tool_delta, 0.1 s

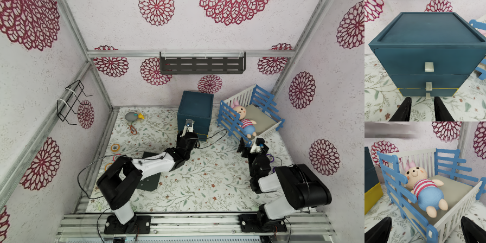R 368 739 478, 14 4 99, 99 1 -14, 94. L 39 704 513, 17 34 92, 98 1 -18, 31. Camera 882, 0 77 64, 100 0 0

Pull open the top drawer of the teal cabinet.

L503509502500499501499
